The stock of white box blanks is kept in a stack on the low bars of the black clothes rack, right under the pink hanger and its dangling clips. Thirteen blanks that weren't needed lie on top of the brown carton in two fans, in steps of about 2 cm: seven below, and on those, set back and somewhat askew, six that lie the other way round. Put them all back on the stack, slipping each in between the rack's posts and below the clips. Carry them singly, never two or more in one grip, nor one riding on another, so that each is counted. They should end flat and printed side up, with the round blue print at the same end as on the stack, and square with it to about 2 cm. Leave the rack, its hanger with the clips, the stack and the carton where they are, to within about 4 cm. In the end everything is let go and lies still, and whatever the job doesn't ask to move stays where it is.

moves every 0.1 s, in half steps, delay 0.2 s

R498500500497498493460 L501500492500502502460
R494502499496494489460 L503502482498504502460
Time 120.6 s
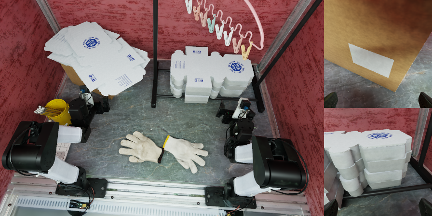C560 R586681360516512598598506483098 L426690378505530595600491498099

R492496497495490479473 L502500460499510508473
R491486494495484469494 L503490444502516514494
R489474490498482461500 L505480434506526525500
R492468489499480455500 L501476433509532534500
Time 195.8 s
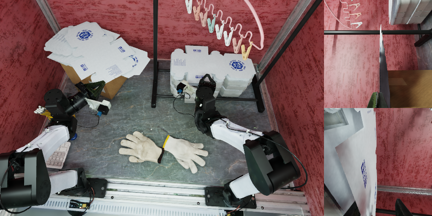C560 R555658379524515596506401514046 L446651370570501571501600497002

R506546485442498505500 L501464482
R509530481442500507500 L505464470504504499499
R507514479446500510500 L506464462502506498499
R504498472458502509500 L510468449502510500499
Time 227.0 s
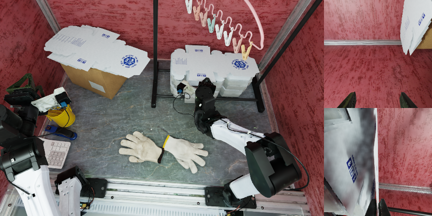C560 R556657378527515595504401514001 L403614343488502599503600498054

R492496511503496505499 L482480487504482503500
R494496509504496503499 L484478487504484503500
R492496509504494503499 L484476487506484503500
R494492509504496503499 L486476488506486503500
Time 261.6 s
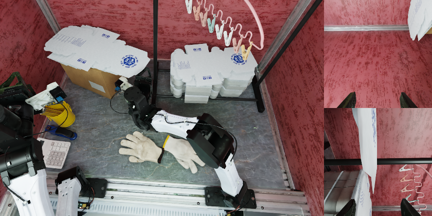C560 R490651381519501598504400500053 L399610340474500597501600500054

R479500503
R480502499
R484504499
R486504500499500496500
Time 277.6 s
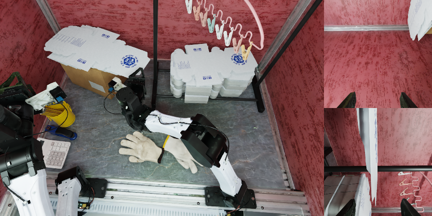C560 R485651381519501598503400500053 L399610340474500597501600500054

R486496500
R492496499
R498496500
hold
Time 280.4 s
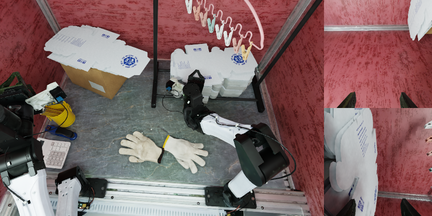C560 R544657381525513596505401512053 L399610340474500597501600500054

R418484495508500501500
R425488498506502501500
R427484498508504501500
R425482498508504501500
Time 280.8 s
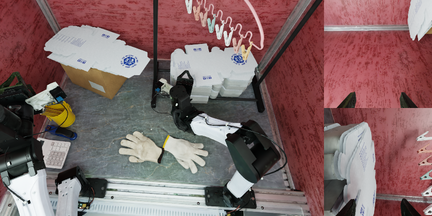C560 R529656380522510597503401510053 L399610340474500597501600500054

R423484498506502499500
R426486496506502499500
R425486498506502499500
R425488498
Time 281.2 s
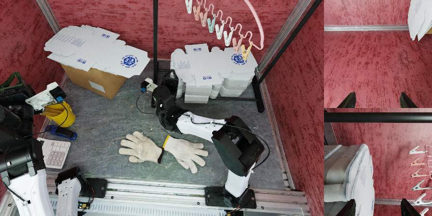C560 R514654381521507598503400506053 L399610340474500597501600500054

R423490498504502499500
R423490498504500499500
R454496497
R460498498
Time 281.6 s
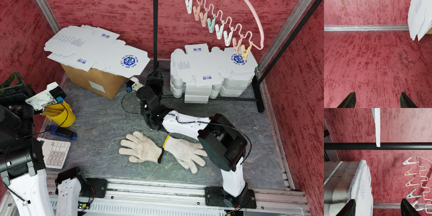C560 R499652381519503598504400502053 L399610340474500597501600500054

R464498500501502496500
R457494501
R470500497
R476502496501500496500
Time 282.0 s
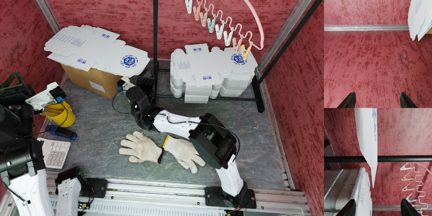C560 R491651381519501598504400501053 L399610340474500597501600500054

R482502499
R479500503
R478498500
R484496497
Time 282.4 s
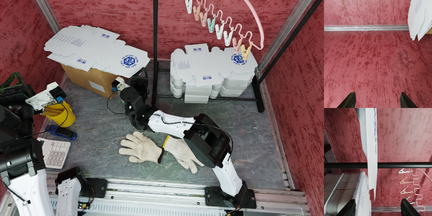C560 R487651381519501598503400500053 L399610340474500597501600500054

R486498498500498500500
R488502498
R484504499
R484504499
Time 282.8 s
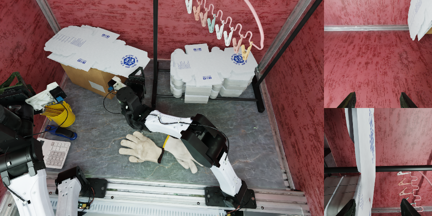C560 R485650381518500598504400499053 L399610340474500597501600500054

R488504498
R494504499
hold
hold
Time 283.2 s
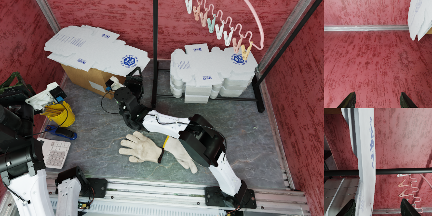C560 R482650381518500598504400499053 L399610340474500597501600500054

hold
hold
hold
hold
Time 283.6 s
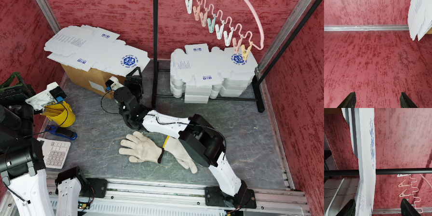C560 R482650381518500598504400500053 L399610340474500597501600500054

hold
hold
hold
R531502499
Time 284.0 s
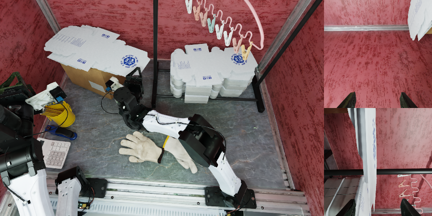C560 R482651381518501598503400500053 L399610340474500597501600500054

R561504500498500502500
R587506500
R601482500499498508500
R605454503503498517500
R601448500507496521500
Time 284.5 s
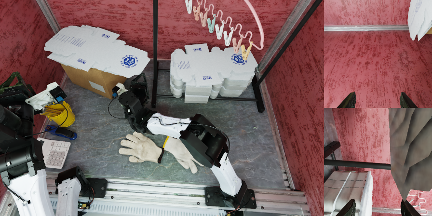C560 R492659380519506598495400507053 L399610340474500597501600500054

R595458499505494521500
R591474498503492519500
R591480498501492516500
R590480496504492515500
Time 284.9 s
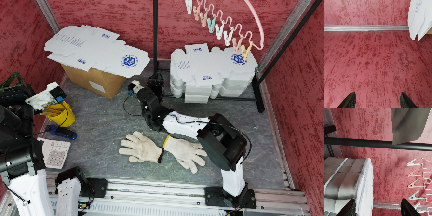C560 R508657381520508598499400508053 L399610340474500597501600500054

R590476496504492515500
R590474496503492517500
R590474496503492517500
R588476496504492515500
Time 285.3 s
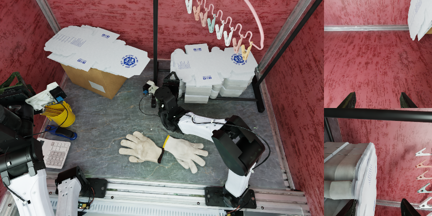C560 R523658381520512597500401512053 L399610340474500597501600500054

R586482494504492513500
R584486493502492512500
R569482489505504507500
R555474485508516503500
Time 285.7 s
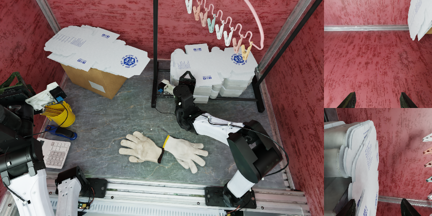C560 R538659381520515597503401515053 L399610340474500597501600500054

R500472486510512502500
R460474485510508502500
R429472491512502502500
R417476497512500502500
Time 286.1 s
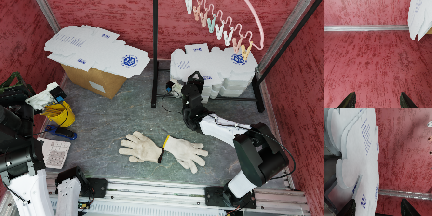C560 R541657380525513596503401513053 L399610340474500597501600500054

R423480500510502502500
R427478498510502502500
R425474498510502504500
R425474498510502502500
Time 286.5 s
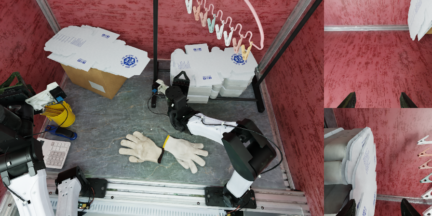C560 R525656380522510597502401510053 L399610340474500597501600500054

R423480498508502501500
R423484500508502499500
R425486498506502499500
R425486498506502499500
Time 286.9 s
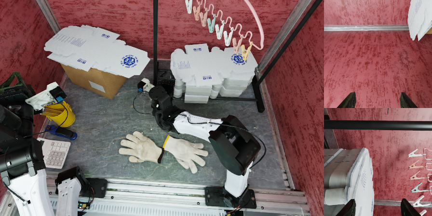C560 R510654381520506598503400506053 L399610340474500597501600500054

R425484498506502501500
R454488499
R458490499502502498500
R464492500502502498500
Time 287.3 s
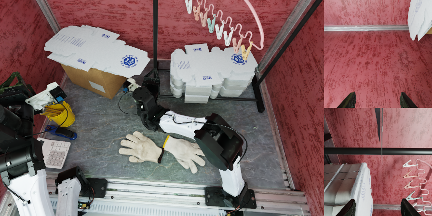C560 R496652381519503598503400503053 L399610340474500597501600500054

R457492501
R470496499
R476498496502500498500
R482496499
